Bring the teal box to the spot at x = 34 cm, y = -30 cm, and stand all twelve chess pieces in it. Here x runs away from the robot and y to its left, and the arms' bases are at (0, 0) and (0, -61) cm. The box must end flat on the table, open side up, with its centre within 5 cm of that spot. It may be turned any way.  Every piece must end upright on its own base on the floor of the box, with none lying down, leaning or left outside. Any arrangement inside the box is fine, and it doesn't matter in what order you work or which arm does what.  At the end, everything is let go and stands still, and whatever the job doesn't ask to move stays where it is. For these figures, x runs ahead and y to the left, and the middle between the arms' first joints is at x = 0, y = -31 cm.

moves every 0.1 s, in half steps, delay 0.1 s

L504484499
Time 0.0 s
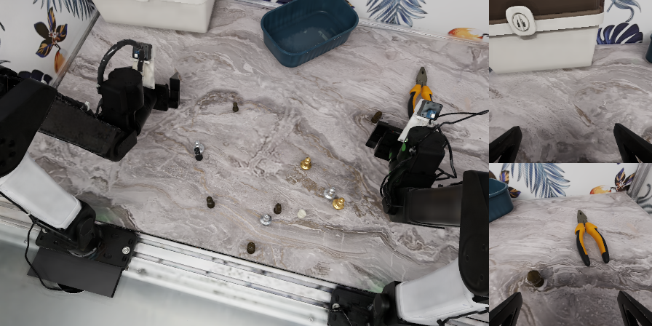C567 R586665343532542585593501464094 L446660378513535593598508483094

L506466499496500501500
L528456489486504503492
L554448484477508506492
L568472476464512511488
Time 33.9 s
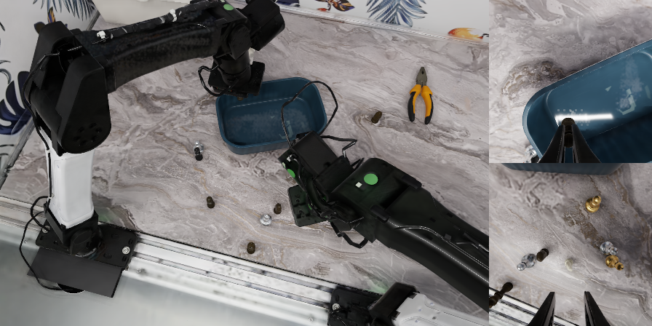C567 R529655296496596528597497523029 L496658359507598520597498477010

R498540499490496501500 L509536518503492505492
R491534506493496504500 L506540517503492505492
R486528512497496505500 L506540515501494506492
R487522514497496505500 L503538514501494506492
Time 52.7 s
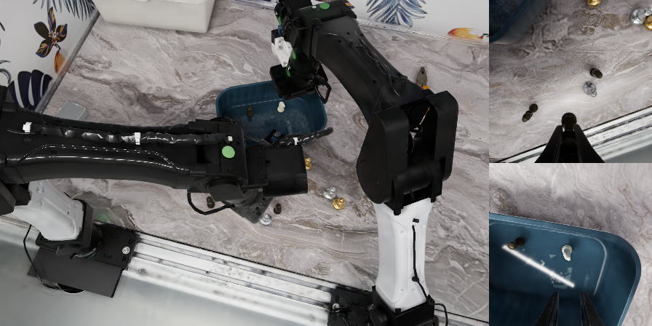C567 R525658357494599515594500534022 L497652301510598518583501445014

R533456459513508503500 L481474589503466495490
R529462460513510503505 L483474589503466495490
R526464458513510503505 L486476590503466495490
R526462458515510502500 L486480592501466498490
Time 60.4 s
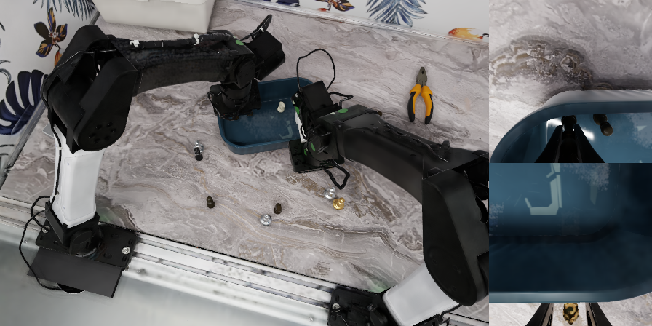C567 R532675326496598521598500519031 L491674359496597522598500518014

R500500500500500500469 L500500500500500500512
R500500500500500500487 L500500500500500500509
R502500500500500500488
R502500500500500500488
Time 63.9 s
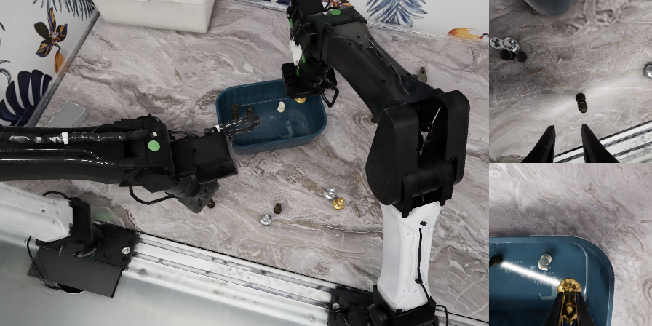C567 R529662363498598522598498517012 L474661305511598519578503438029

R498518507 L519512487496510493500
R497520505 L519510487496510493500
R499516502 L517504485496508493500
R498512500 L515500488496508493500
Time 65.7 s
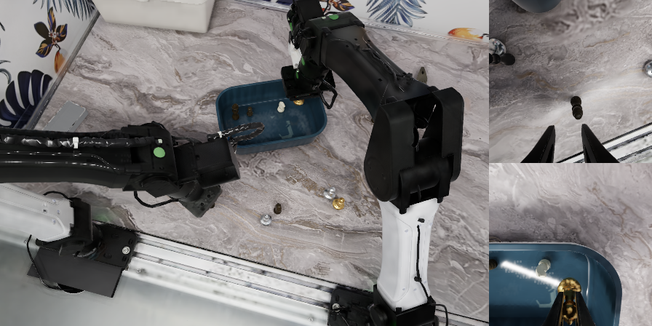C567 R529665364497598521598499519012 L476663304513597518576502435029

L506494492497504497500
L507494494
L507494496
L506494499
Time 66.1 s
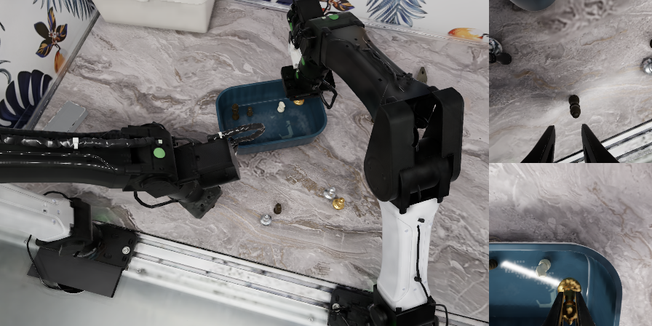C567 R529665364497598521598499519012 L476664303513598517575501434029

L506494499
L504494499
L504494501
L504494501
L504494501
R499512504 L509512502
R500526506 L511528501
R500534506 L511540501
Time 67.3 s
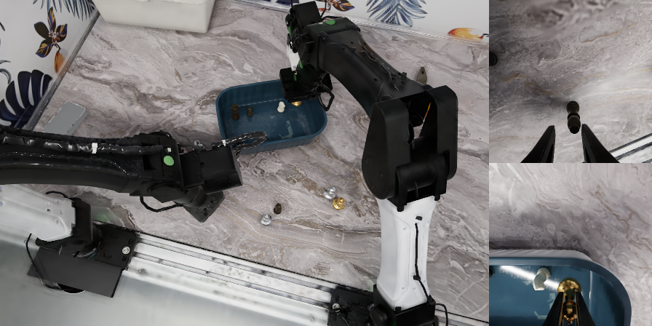C567 R529669365496597522598499519012 L477670303514598516575501434029

R505530495 L509522502
R505532495 L506524500
R506532492 L506522500
R507532494 L506520500
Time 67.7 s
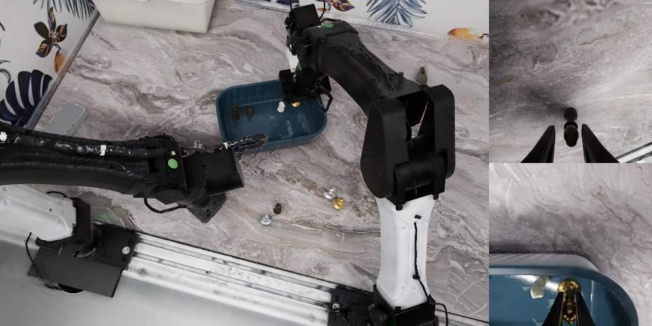C567 R528671366496597523598499519012 L478673303514598516575501434029

R506526492 L506516500
R506522492 L504510501
R506518492 L502506501
R508518492 L502504500
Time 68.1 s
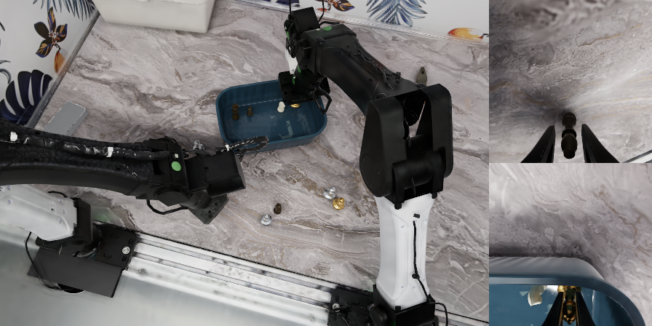C567 R528672366496597523598500519012 L479674303515598517575500434029

R508518490 L500504500
R508516490 L498504500
R508516490 L498506500
R508516490 L498506500
R508516490 L498506500
R508516490 L498504500
R508516490 L498504499
R506514490 L498504500
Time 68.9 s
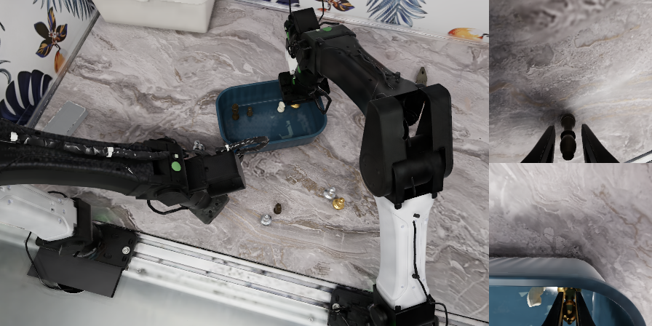C567 R529673366496597522598499519012 L479674303515597517575500434029

R505510495 L498504500
R501506498 L498504500
L498504500
L498504500
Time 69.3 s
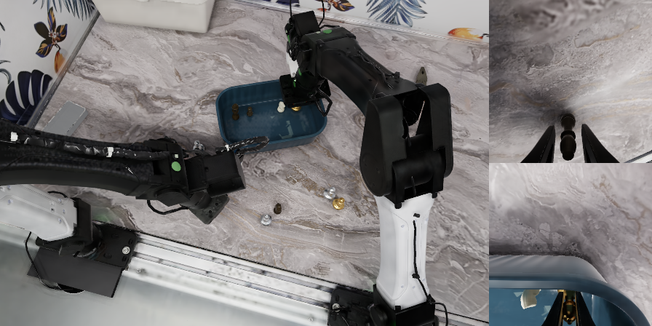C567 R529674365497598521598499519012 L479674303515597517575500434029

hold
hold
hold
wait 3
R500500500500500500514 L500500500500500500471
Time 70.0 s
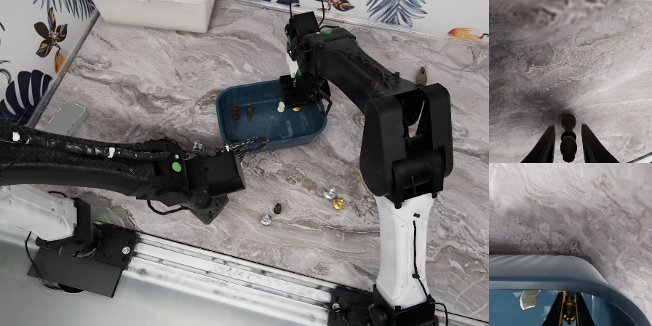C567 R529674365497598521598499519012 L479675303515598517575500434029

R500500500500500500512 L500500500500500500471
R500500500500500500509 L500500500500500500489
L500500500500500500489
L500500500500500500489
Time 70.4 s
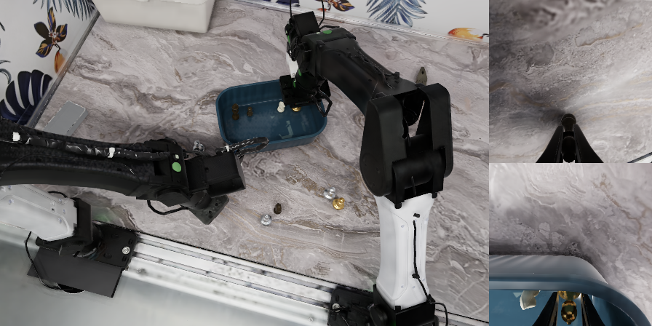C567 R529674365497598521598499519023 L479675303515598517575500434012

hold
R500482500 L500480500
R500466500 L500462500
R500436502 L502424500
R499404504 L507390502501498496490
R518384499504504501500 L511366518502488493490
R540382488502508501500 L506366532501478498490
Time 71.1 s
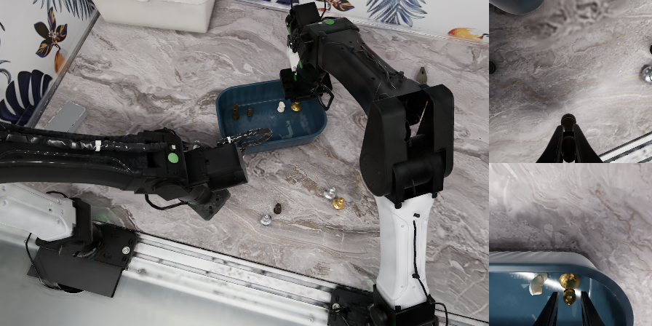C567 R529666367496598522598499519023 L482662304517597517575499434012

R567410471500514500500 L501410553499470504490
R584422466502516501500 L498450573498462507490
R583434469506514500500 L497488577497462511490
R580448467506514500505 L505496577498462509490
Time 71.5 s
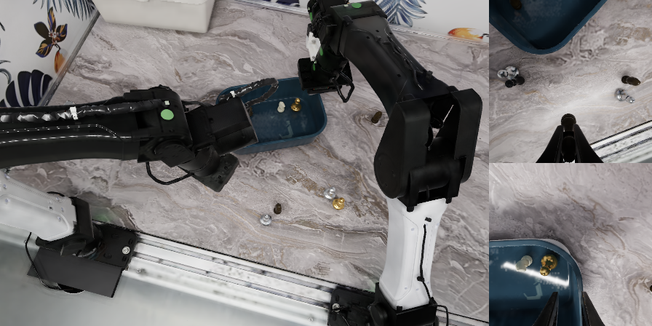C567 R542660363499598519599499510023 L484652314513597519584499446012

R577458472506512500505 L518488580500462502490
R572462475509512502500 L523482581503462497490
R576460481513512501500 L524482585503460497490
R578456482513512501500 L522484587504460499490
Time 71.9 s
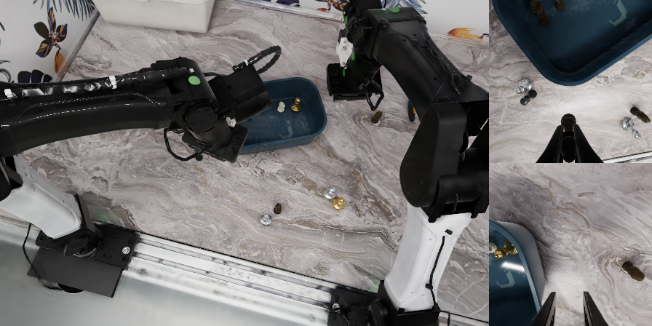C567 R557660356501599516600499501027 L488652328509598520593499464012

R575454485515512500500 L522484585504460501490
R575458487515512500500 L520492586504460501490
R575466485512510499500 L517500584502460501490
R569470487512510499500 L516504580502460501490
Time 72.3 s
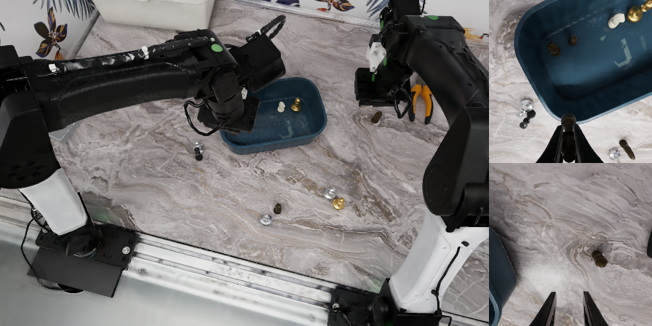C567 R569660353502599517600499493027 L493653340506598521598499480012

R544468493512506499500 L508500554502470501490
R521480503512502499505 L502510532505478503490
R505488513512500499505 L501518518505482503490
R502494516512500499500 L505524519504484501490
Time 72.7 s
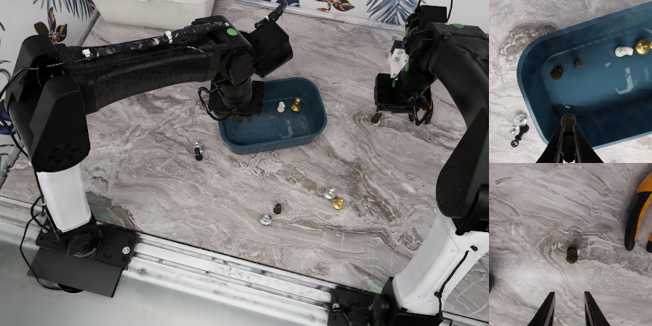C567 R576662352503598518599499489031 L494657346502598521600499491012

R502496516510500499500 L507528519504486501490
R500500515508500500500 L505524519504488501490
R501500512508500500500 L502520516504488501490
R501504510 L500520515504488501490
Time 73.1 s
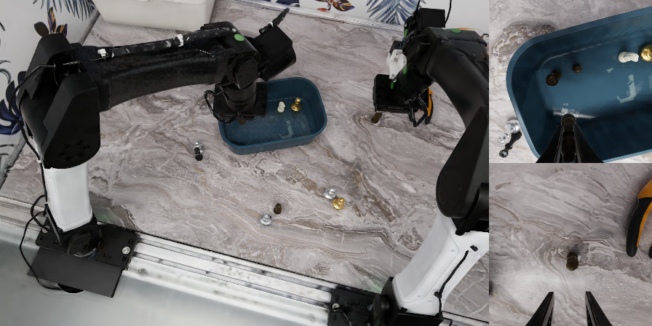C567 R576663353503598520599499489031 L496660347502598521600499494012

R502508510 L498518515505488503490
R502508510504502501500 L498520515503490503490
R504510509 L498520515503490503490
R503508505 L497512513503490503490
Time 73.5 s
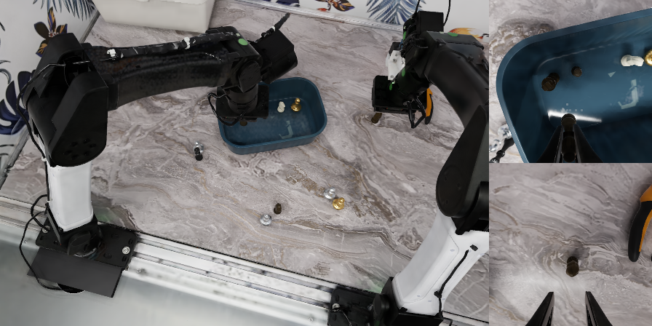C567 R576665354503598521599500489031 L497663348501598521600499497012

R501502504 L495506512504492501490
R501498504 L495500512504492501490
R500496502 L493500512504494501490
R500496502 L492498510505494503490
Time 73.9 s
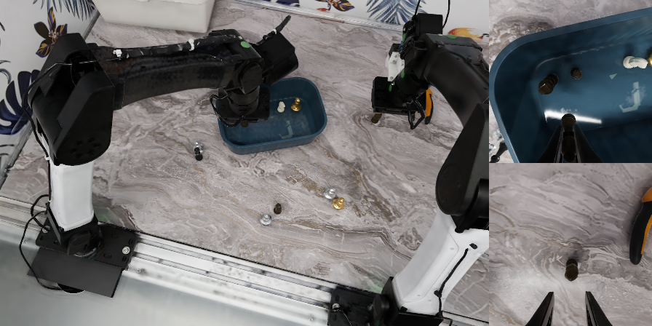C567 R576666354503598521599500489031 L497664348502598521600499498012

R500496502 L492498510505494503490
R500496502 L492498508503494503490
R500496502 L492498508503494503490
R500496502 L492498508503494503490
R500496502 L492498508503494503490
R500496502 L492498508503494503490
R500496502 L492498508503494503490
R500496502 L492498508502494501490
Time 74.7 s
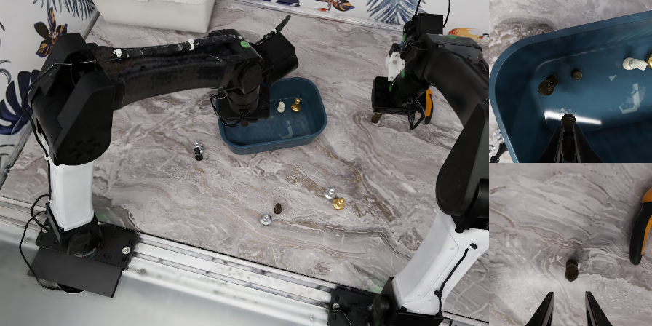C567 R576666354503598521599500489031 L497664349501597522600499499012

R500496502 L493498506
R500496502 L495498503
R500496502
R500496502
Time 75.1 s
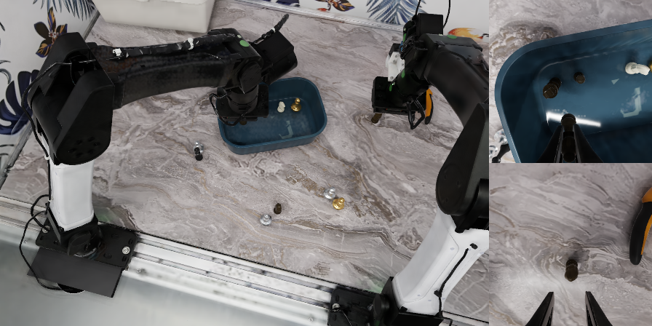C567 R576666355503597522599500489031 L496664350500597523600500501012

R499496502
R500496502
R500496502
R500496502
R499496502
R500496502
R500496502
R500496502
hold
R501514506 L502514501
R502530508 L503526503
R502540510 L503536505
R501548506 L504538507
R500540500 L506530509
R500534500 L508524508
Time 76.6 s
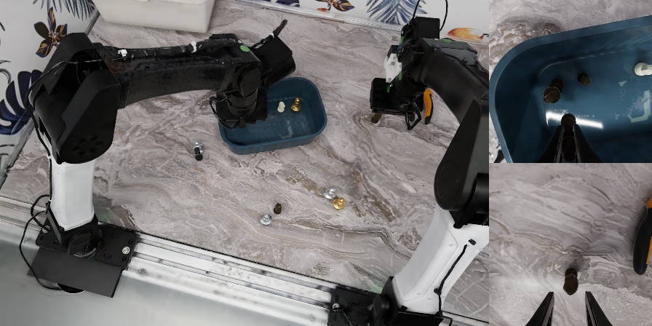C567 R577670356503597522599500488031 L495668350499598522600501501012

R500528500 L510522506
R502532500 L507524504
R501534496 L505526505
R501536496 L505526505
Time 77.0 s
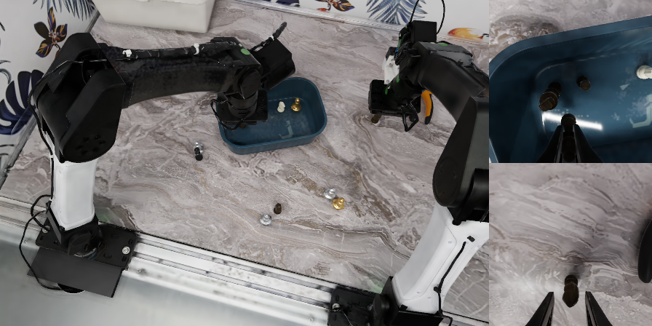C567 R577673357503597523599500488031 L496670350500597523600500501012

R499534496 L505526505
R499528496 L505522505
R499522494 L505516503
R498518492 L505512503
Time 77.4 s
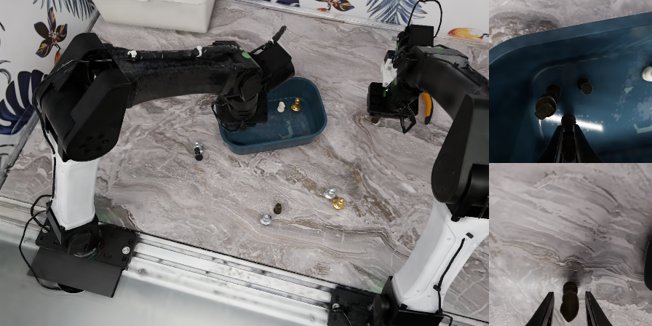C567 R577675358503597523599500488031 L496672351500597523600500502012

R498516492 L505510503
R498516492 L504510501
R498512492 L504510501
R498512492 L504510501
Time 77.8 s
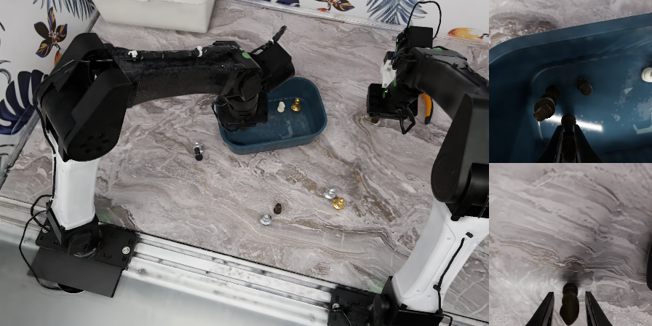C567 R577676358503597523599500488031 L496672351500597523600500502012

R498512492 L504510501
R498510492 L504510501
R499510494 L502510501
R499510494 L502508500
R499510494
R499510494
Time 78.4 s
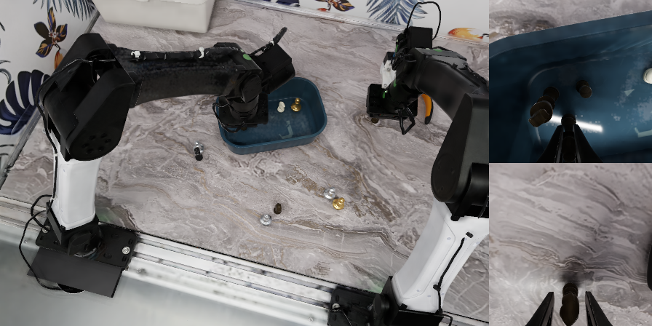C567 R577676358503597523599500488031 L496673351500597523600499502012

R499510494
R499510494
R499508494
R499504496
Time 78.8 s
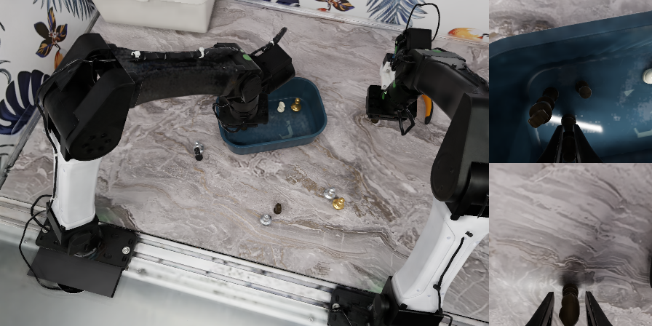C567 R577677357503598522599500488031 L496673351500597523600499502012

hold
hold
hold
R500500500500500500468 L500500500500502500514
R500500500500500500468 L500500500500500500512
